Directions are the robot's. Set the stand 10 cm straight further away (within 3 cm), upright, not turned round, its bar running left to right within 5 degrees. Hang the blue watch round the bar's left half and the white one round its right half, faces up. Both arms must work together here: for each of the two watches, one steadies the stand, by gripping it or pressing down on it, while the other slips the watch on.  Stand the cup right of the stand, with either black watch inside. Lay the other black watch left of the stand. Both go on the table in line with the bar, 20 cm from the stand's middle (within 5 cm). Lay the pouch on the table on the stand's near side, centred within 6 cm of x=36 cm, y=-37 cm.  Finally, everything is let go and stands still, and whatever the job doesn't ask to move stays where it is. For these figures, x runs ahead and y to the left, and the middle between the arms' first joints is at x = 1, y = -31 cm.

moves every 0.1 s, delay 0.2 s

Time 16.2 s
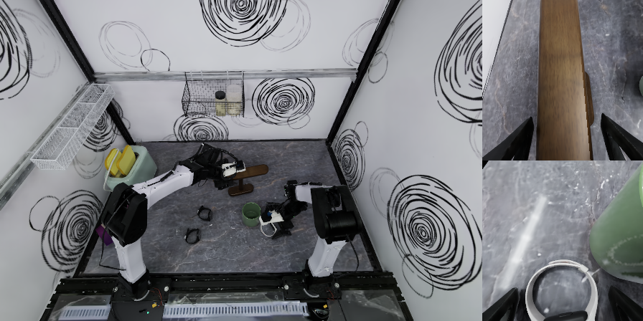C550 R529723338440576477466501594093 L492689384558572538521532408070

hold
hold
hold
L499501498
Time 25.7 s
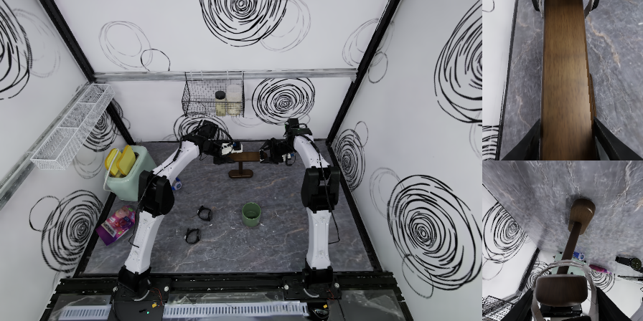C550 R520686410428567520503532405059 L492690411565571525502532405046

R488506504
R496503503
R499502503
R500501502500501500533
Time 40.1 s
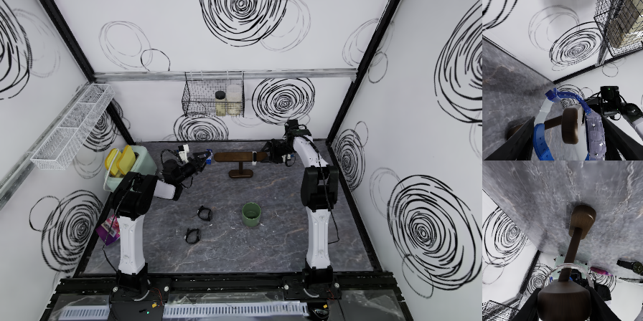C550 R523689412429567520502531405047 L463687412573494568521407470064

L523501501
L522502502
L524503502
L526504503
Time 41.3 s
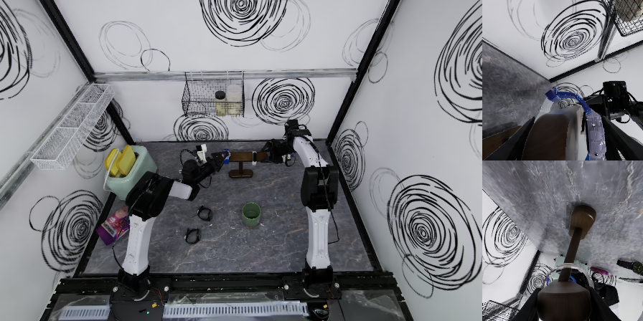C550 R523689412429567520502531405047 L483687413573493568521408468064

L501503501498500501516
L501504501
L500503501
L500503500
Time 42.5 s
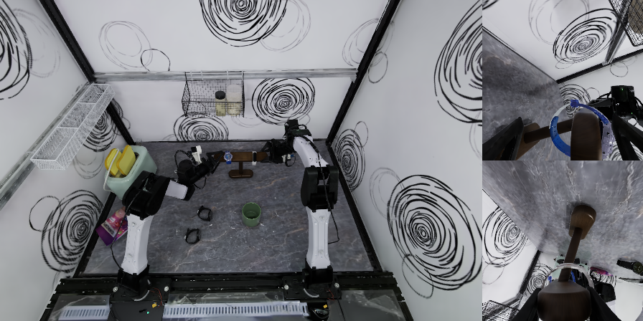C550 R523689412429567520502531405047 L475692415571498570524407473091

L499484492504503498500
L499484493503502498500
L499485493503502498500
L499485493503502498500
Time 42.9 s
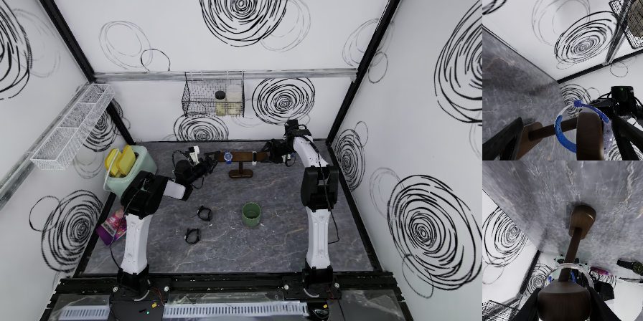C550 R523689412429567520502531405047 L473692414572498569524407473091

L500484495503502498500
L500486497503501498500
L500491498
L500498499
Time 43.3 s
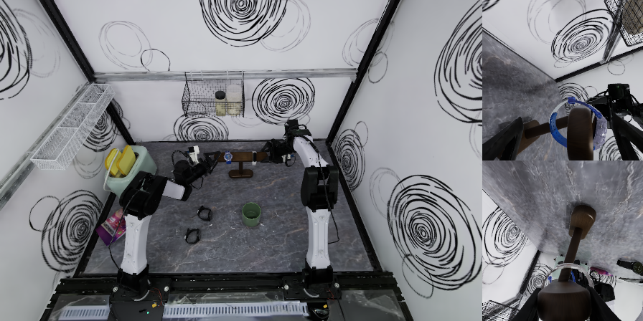C550 R523689412429567520502531405047 L473689413573496568522407471091

L499503500
L500503501
L500503501
L500503500
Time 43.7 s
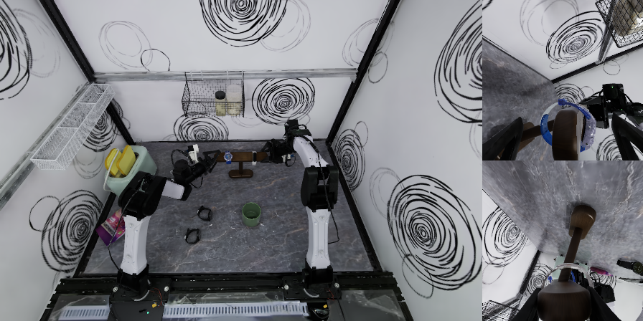C550 R523689412429567520502531405047 L473687413573494568521407469091

L499503501
L500503501
L500503501
L500503500
L500503501
L500503500
L500502500
L500502501
L500502501
L500502501
L500502500
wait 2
R500500500500500500540
R500500500500500500540
R500500500500500500530
R500500500500500500507
hold
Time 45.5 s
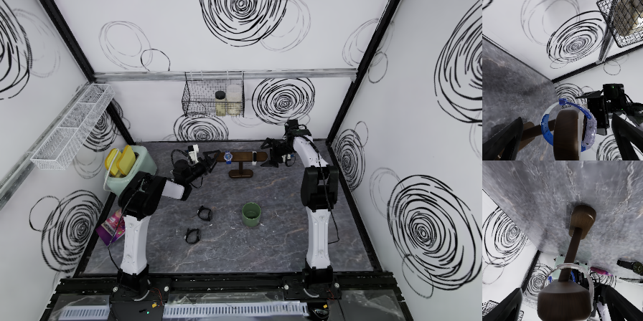C550 R523689412429567520502531405088 L473687413573494568521407470091

hold
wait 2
R510496498 L487501500
R521492497 L475501500
R534483491502496498500 L462501486497499504495
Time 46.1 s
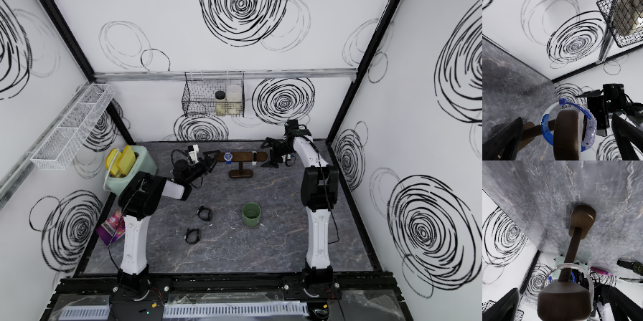C550 R523688412429567521502531405092 L473688412573495568521407470091

R542476485505491496500 L453498473494499508495
R529473474510480489489 L462493446489499516485
R513478464513471484489 L474488430487500522488
R498486457514464479486 L484495418484501528482
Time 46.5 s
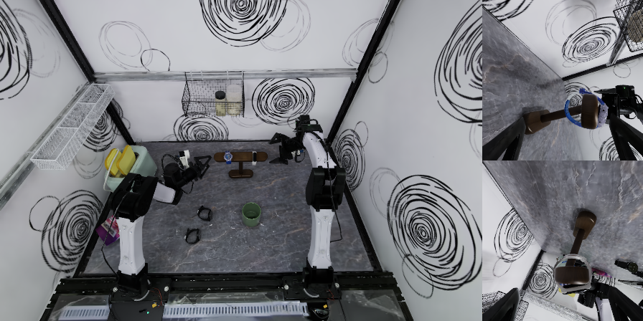C550 R535680412431568525504538408089 L460693407571506571527406481085

R491491453515461476492 L489509414481501531487
R487495450516460475487 L492528412478501534482
R486496448518459475491 L492539408476501537488
R481496444520458475487 L489545407476503541484
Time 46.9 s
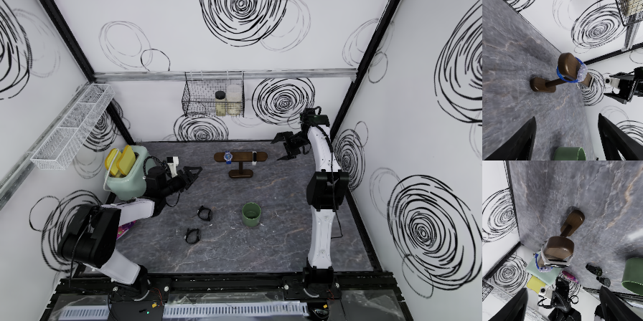C550 R535673402439578516543550425070 L455683378566532568551414491059

R477499444522458476492 L484545406477504545490
R472509445523457477489 L474547414478506550491
R470517450523457477492 L466548421480508554500
R474524456523458478490 L457542437483510555500
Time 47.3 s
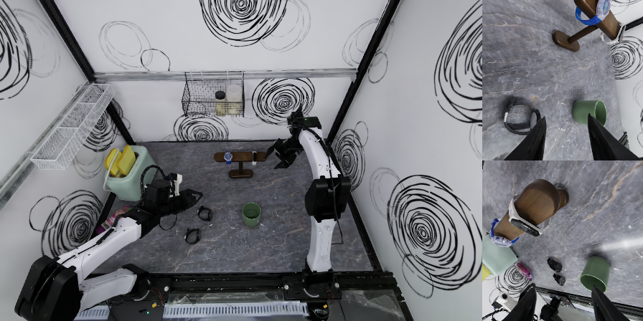C550 R528672386450586509575548454056 L457689353556560557574433497043

R478526460524458478494 L454534447486513555500
R488530464523459478495 L457523462490511545500
R494531466523458479500 L463517471493509537500
R503534471522458479500 L472507484497505524500
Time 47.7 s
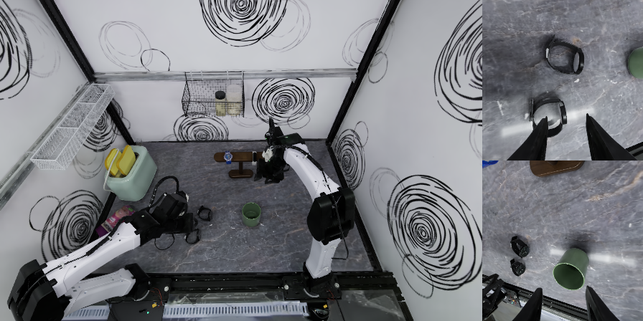C550 R518679367465593507594535500044 L451701333526589538597475493040

R509537473521458479500 L481500493499502515500
R511531481518465483500 L488496500501500508500
R509523488515472486500 L493495501501500505500
R506511498511482492500 L495495502501500504500
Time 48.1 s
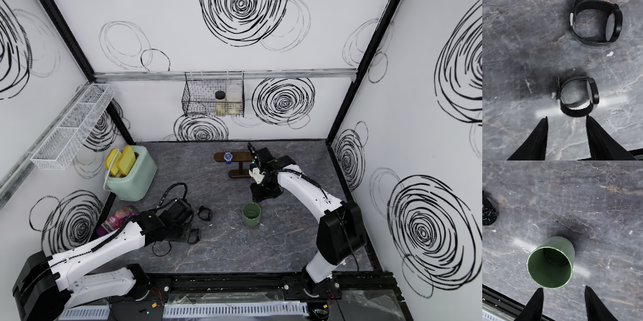C550 R518691354479597511589514544043 L444705327508594532599496487040

R503505501508489495500 L496495502501500504500
R502503501504493497500 L497496501
R502503499502496498500 L498498500
R502503496501497498500
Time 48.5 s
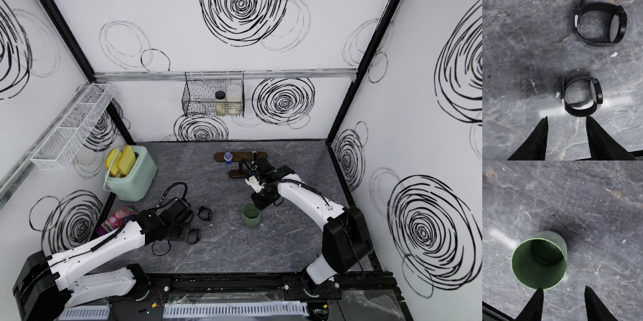C550 R520694353483597518581503559043 L443704328505594533599499487040

R502503496501497498500
R502503496
R501502497
hold
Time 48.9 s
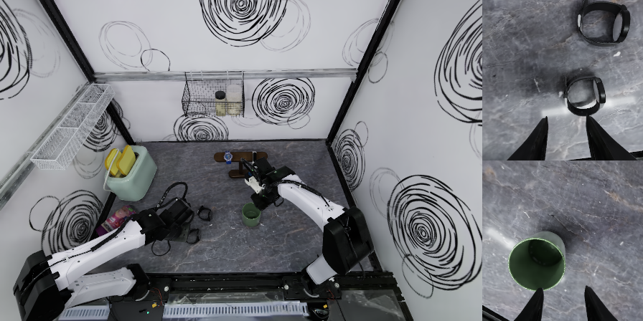C550 R520695352484597519579501561043 L442704327503594533599501487040

hold
hold
hold
R497506504 L501509503
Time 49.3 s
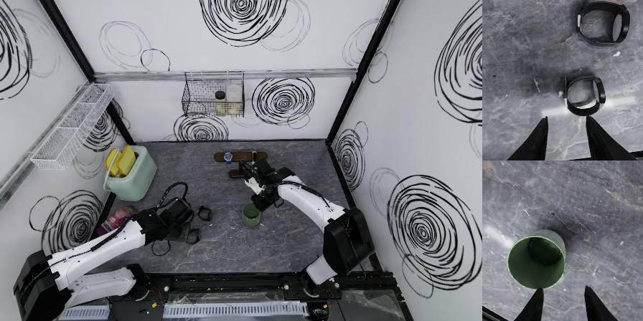C550 R520695352484597519578500562043 L442704327503594533599501487040

R494513509 L502517505500501499500
R492522513499501500495 L502529507500502499500
R492532514498501499495 L501538506
R494537510498501499490 L501538505500502499492
R496535506499501500493 L504534505501502497492
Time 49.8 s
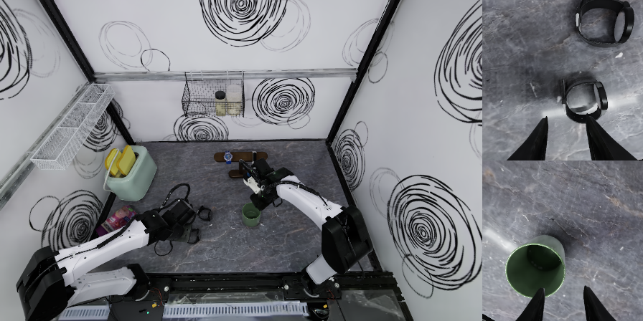C550 R518699355484597520578500562038 L443710329502595532599503486040

R497526505500501501493 L505525504502501496494
R497520506 L505519504501501496500
R497513506 L504511503501500496500
R498510504 L502508501
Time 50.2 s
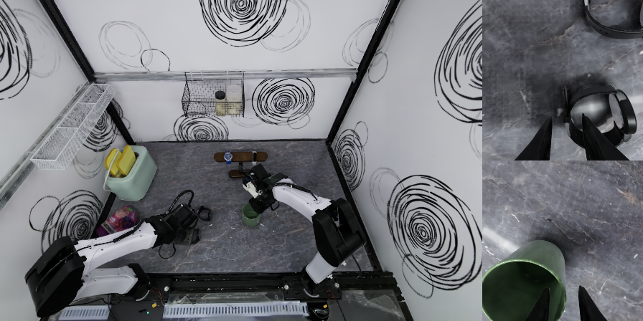C550 R518707355485597519578500562029 L443718329502595532599503484032

R499508502 L500506499
R499508501 L498506497
R500509500 L498506496
R500507499 L497506496
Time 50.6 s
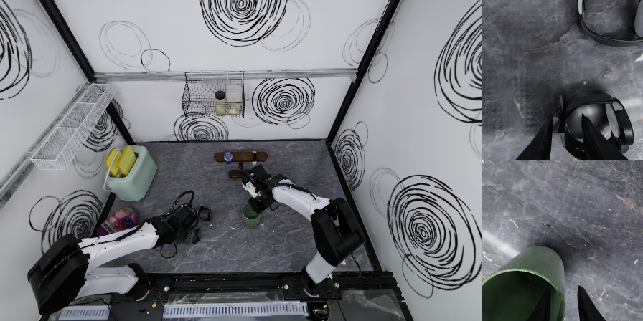C550 R518708356483596521578500562028 L444719331504594534599501484031

R501504499 L498505496
L499502498
hold
hold
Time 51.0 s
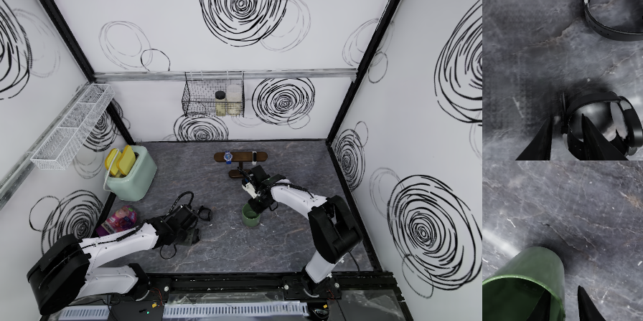C550 R518709356484597519578500562028 L443721330505594533599501484031

hold
hold
R500500500500500500472 L500499500500500500470
R500500500500500500472 L500500500500500501470
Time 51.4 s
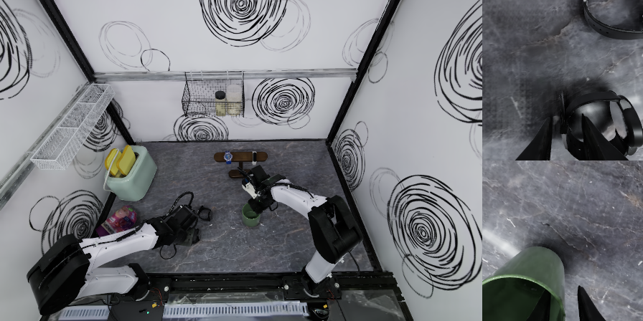C550 R518709356484597519578500562028 L443721330505594532599500484031

R500500500500500500490 L500500500500500501488
R500500500500500500495
R499500500500500500495
R500500500500500500495
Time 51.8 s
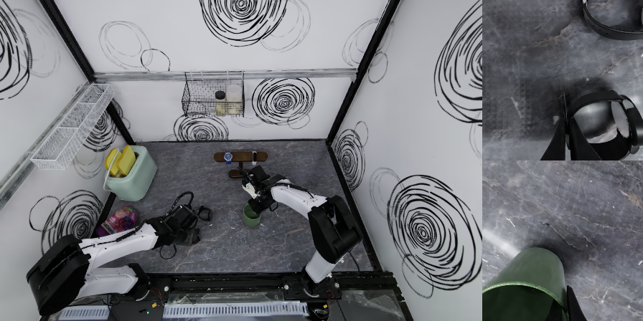C550 R518710356485597519578500562006 L443721330505594533599500484005

R500491501 L499491500
R501482501 L498481500
R515470512500502500495 L490462506
R529458524501504500495 L482446512500500500496
R547456538502507501495 L484444533
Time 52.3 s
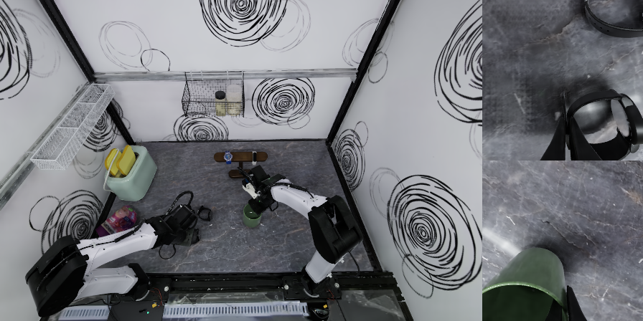C550 R519708356486597518579501561006 L443717330505595532599501484005

R557460541501507500495 L491451547497502501496
R558468541499506500495 L499471561495505502496
R555473542497505500495 L503486568496506501496
R545486550497503500495 L505499573497506500496
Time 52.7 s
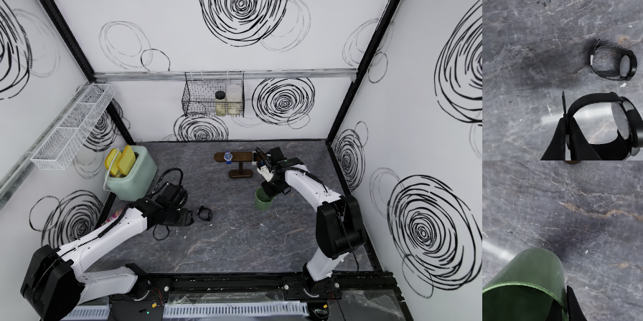C550 R534696370487596523587499550006 L439700344504594535599500490005

R537497557498501501495 L506505577499506499496
R529510563498500501495 L507511580501506498496
R525516565499499501495 L507514582503505498496
R523517566500499501495 L507516583503504497496
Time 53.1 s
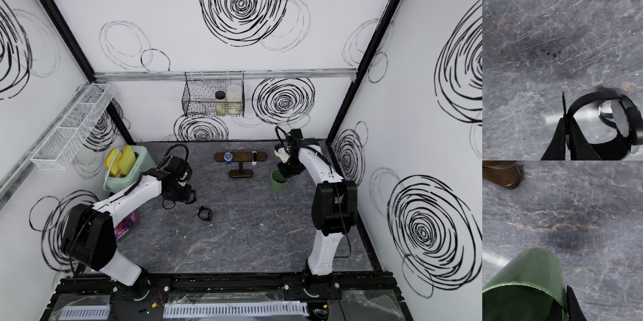C550 R552695392490597522591500541006 L438702371502596529599502488005

R522517564501500501495 L507517585503504497496
R514518542 L506520582503503497496
R506522519 L504522577502503498496
R499517499498497502495 L503527549500503499496
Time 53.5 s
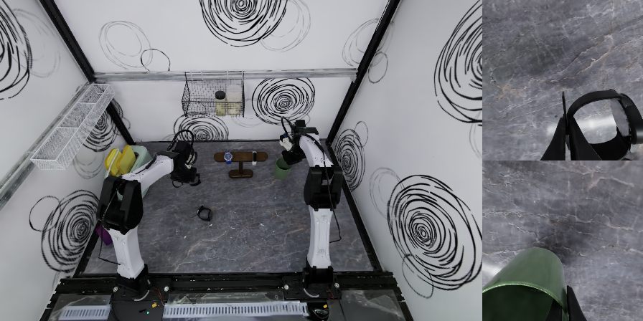C550 R559703413491597524593499538006 L438708395503595531599502487005

R497511499500497502495 L503530525499503499496
R497505502501497502495 L503526505498502499496
R497499504502497501495 L504518504
R497496504502497501495 L504513503
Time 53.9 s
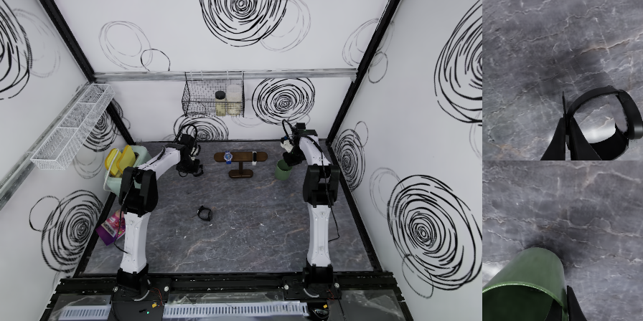C550 R561710414491597520593501537006 L438717411503595531599502486005

R496496504502497501495 L504511502
R497496504502497501495 L503510501
R497496504502497501495 L503509502
R497496504502497501495 L503509501
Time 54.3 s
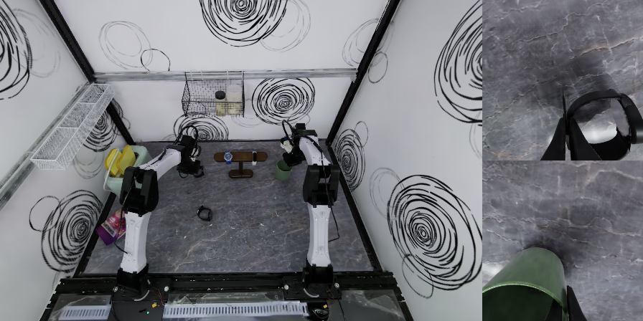C550 R561710414491597520593501537006 L438718411503595532599502486005

R498496504 L503509501
R499497503 L503509500
R500499502 L502506500
L501503500
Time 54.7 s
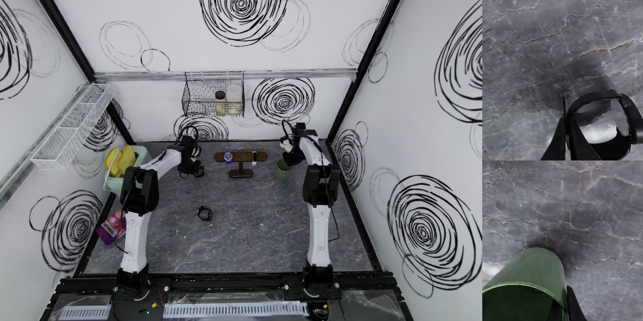C550 R560709415490597522592501540006 L439719411504595532599501485005

hold
hold
hold
hold
